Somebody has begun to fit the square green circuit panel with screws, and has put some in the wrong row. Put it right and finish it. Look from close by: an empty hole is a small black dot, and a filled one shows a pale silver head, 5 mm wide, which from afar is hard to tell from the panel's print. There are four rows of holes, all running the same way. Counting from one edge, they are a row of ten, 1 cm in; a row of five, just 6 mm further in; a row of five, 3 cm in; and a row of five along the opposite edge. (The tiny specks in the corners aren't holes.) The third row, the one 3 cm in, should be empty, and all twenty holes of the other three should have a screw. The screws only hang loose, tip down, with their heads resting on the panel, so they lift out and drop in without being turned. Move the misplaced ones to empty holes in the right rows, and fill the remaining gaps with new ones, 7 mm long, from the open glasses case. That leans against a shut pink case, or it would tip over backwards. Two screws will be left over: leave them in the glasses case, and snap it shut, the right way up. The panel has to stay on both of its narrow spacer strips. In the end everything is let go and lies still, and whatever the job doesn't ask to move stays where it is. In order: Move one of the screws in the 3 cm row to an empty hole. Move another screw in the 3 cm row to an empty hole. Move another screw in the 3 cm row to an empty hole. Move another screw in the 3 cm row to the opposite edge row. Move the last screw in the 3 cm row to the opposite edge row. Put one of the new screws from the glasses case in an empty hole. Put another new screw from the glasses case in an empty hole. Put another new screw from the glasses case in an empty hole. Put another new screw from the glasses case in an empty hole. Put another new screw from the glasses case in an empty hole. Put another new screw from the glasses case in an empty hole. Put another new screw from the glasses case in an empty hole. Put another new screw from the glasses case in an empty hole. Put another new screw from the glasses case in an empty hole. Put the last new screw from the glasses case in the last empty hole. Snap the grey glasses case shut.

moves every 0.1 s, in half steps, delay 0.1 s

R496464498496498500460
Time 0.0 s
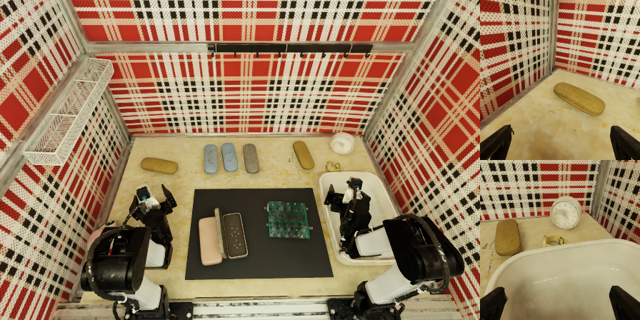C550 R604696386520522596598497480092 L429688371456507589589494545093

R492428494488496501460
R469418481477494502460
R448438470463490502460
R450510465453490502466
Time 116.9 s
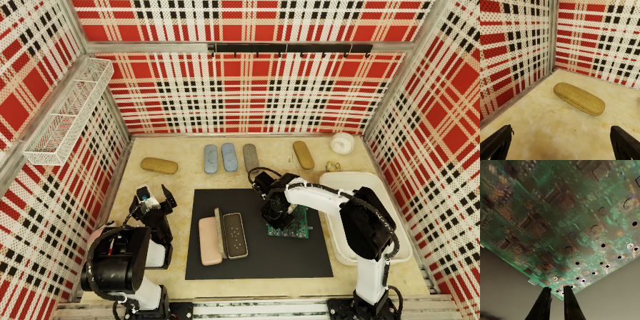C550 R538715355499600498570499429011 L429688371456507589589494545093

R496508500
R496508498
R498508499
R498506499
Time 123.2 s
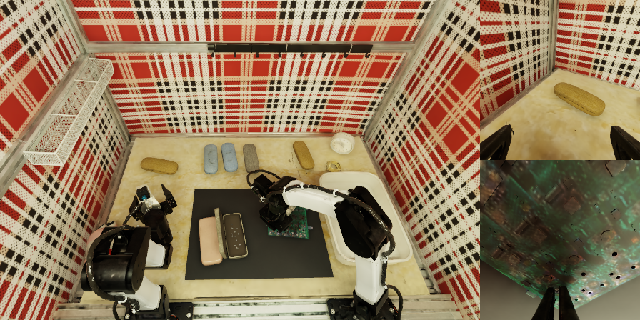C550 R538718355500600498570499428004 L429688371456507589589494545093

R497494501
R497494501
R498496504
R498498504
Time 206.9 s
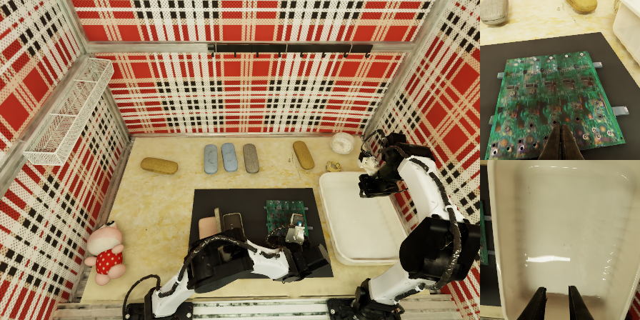C550 R612681369498599515599500513020 L554713351511548587599503486004

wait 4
L498510499
L498516499
L498520499
L497524496
L496526498
L495530497
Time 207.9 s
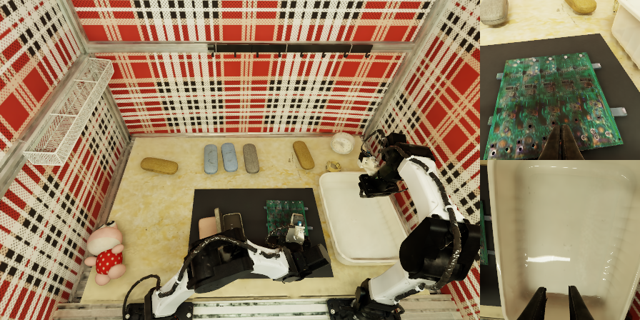C550 R612681369498599515599500513020 L555712351511548587599502486004

L493532497
L493532497
L491532496499500506500
L491534496499500506500
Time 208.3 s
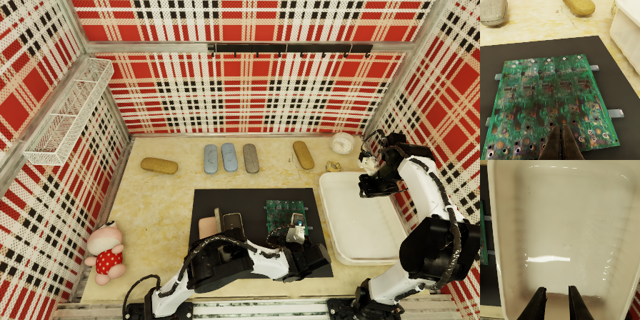C550 R612681369498599515599500513020 L555712351512547587599501486004

L491534496499500506500
L489534495498500508500
L491532496498500508500
L493526497499500506500
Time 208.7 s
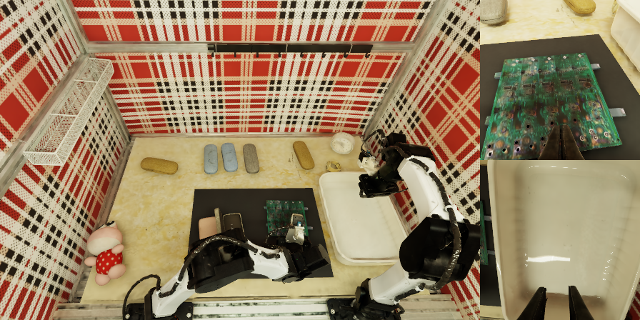C550 R612681369498599515599500513020 L555713351512547587599501486004

L495516497
L498504499
hold
hold
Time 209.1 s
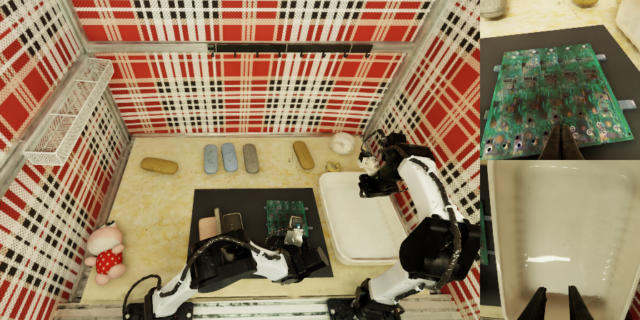C550 R612681369498599515599500513020 L554716351511548587599504486004

hold
hold
L500504500500504509500
L498510499502508519500
L500510500501508516500
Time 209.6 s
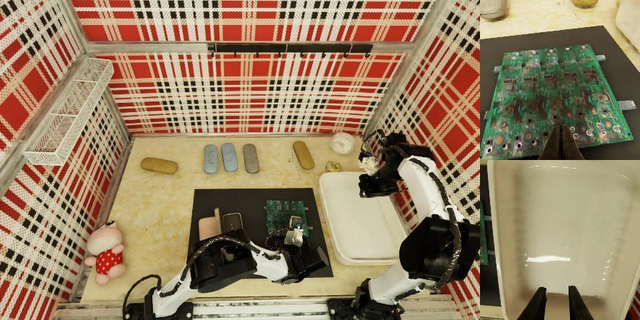C550 R612681369498599515599500513020 L554716351511548587599505485004

L502510501501506512500
L502506501499504506500
L502506501
L502506501
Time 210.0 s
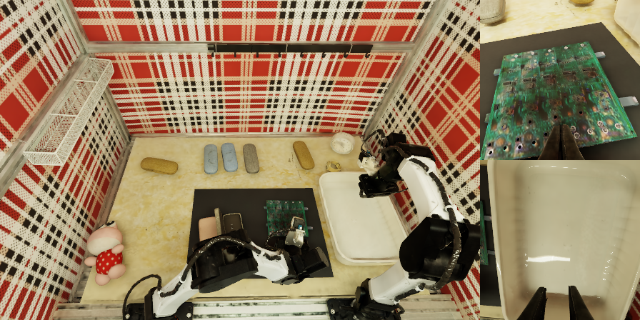C550 R612681369498599515599500513020 L554717351510548587598509483004

L502506501
L502506501
L502506501
L502506501
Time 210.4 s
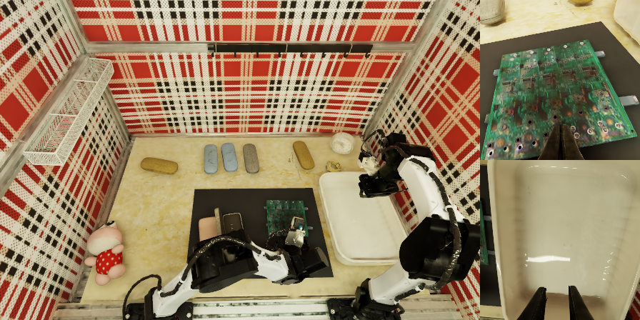C550 R612681369498599515599500513020 L554717351510548587598510483004

L503504499
hold
hold
hold
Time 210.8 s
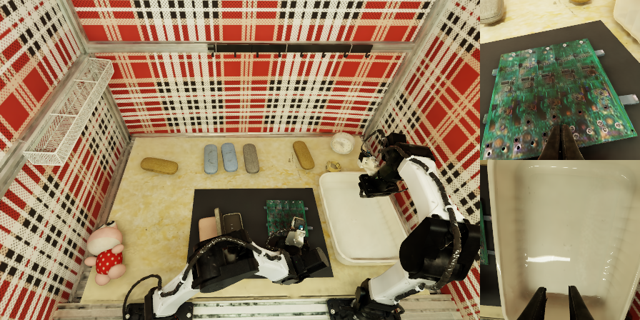C550 R612681369498599515599500513020 L554718351510548587598511483004

hold
hold
L501500498500500500514
L501500498500500500506
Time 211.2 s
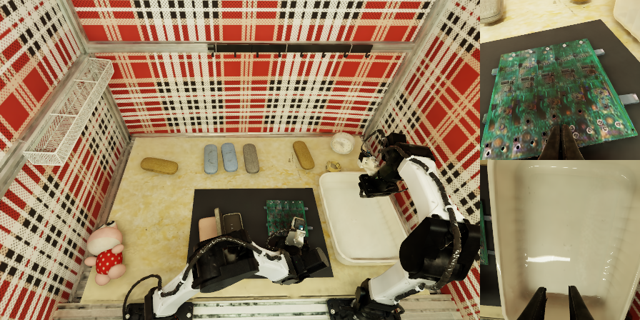C550 R612681369498599515599500513020 L554718351510548587598511482008

hold
hold
hold
hold
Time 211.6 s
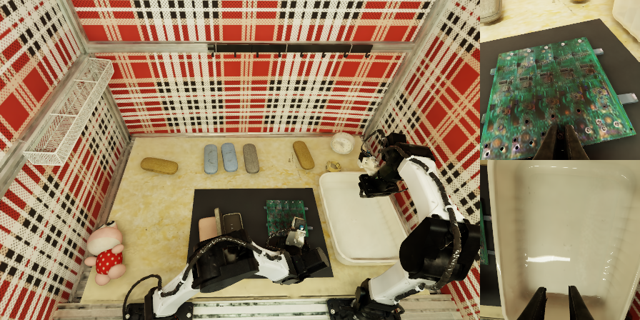C550 R612681369498599515599500513020 L554718351511548587598511482009

hold
L501480503503498495500
L505460504503498490500
L505452503503500488500
L507444503504500487500
L496434498495510496500
L484430497487520505500
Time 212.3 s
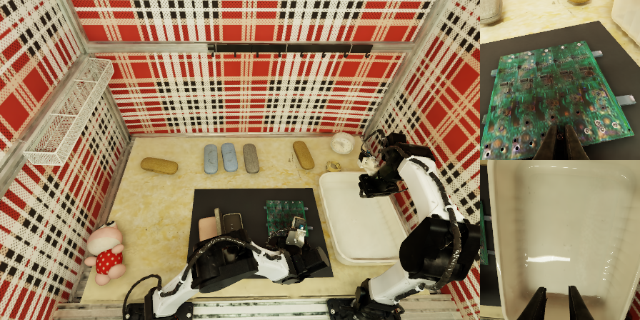C550 R612681369498599515599500513020 L555716351511548587598510482009

L471434491478530514500
L464448492475534519500
L457468488473536525500
L454486480471540528500
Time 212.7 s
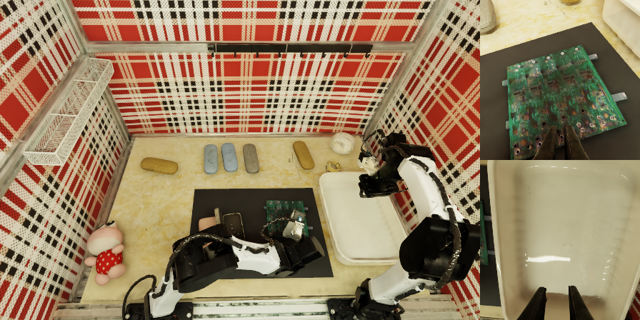C550 R612681369498599515599500513020 L551708350518558580594513469009

L450492476468542529500
L449490473469542527500
L448484475470542525500
L447484472470542525500
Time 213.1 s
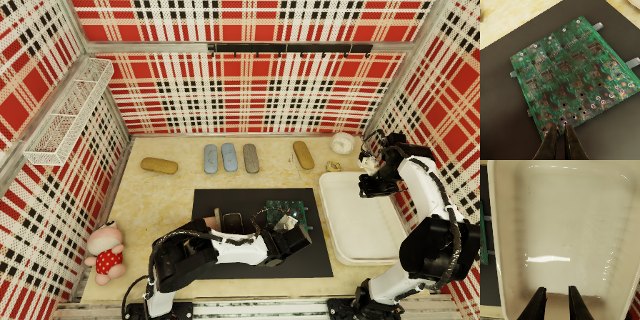C550 R612681369498599515599500513020 L541708348521574564584520449009

L443486470470542525500
L442490468469544527500
L439490466469544527500
L439490466469544527500
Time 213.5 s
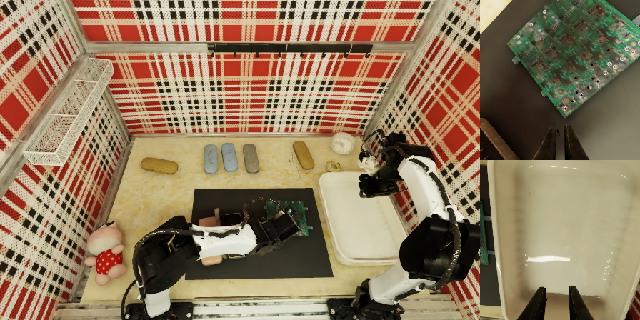C550 R612681369498599515599500513020 L534708346520585549572521434009

L442484468468544525500
L448478470470544521500
L453472473471544519500
L451470472471544519500
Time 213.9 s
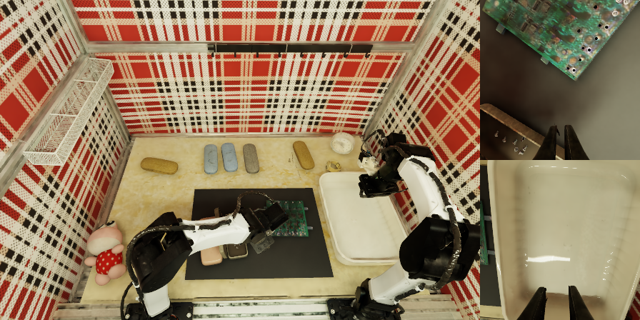C550 R612681369498599515599500513020 L524709342513594530556518419009

L453472473471544519500
L453476473470544521500
L454486471469544523500
L454498471467542526500
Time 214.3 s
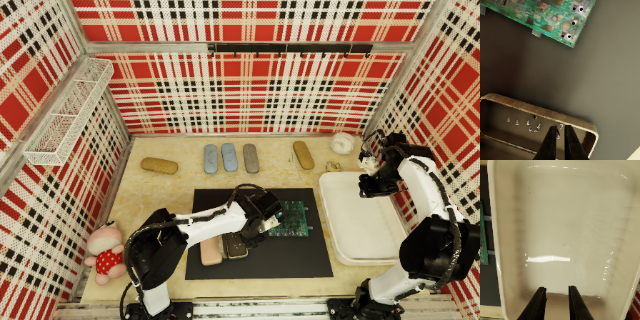C550 R612681369498599515599500513020 L517706341507599515538512408009

L458512473471536524500
L462514477476528517500
L469512481481522511500
L482502487487514505500
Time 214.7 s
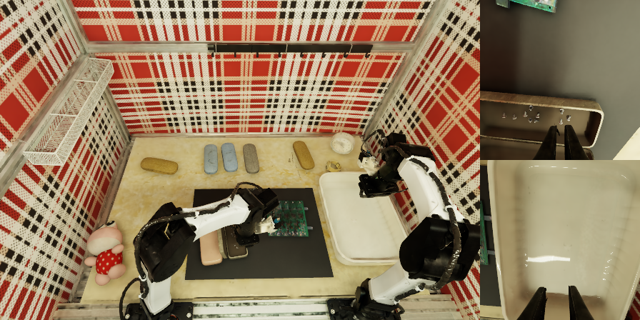C550 R612681369498599515599500513020 L511709339496600503522504403009

L491504491493510501500
L496506494494506499500
L496510494496504498500
L495516496
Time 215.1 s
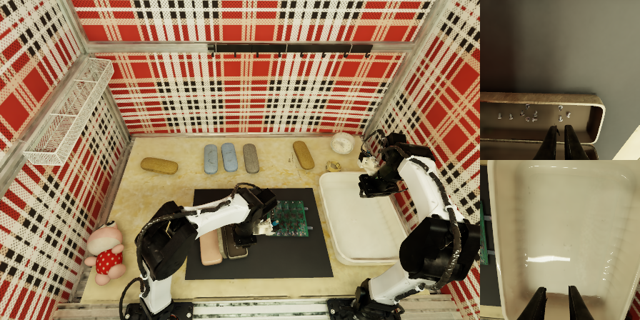C550 R612681369498599515599500513020 L510710338494600500518501402009

L497516496
L497512496
L499508497
L497504496
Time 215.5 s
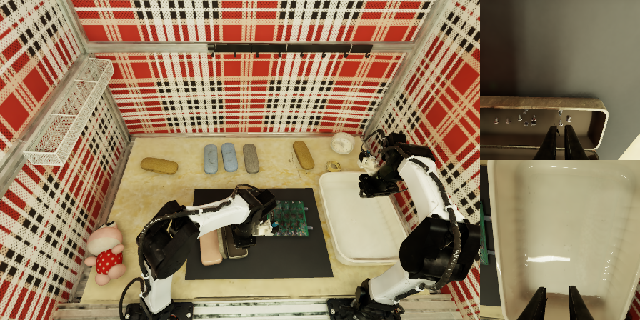C550 R612681369498599515599500513020 L509712338494600500517501402009

L497502496
L496502494
L496502494
L498502495
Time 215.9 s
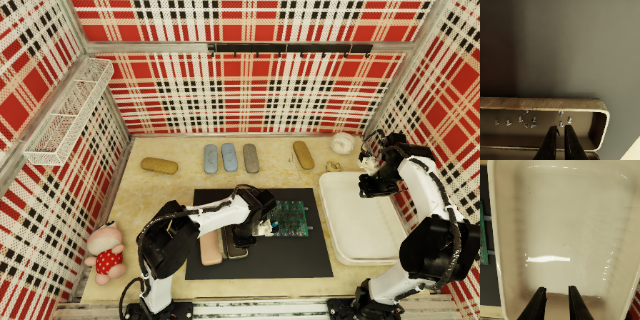C550 R612681369498599515599500513020 L509712338494600500517501401009

hold
hold
hold
hold
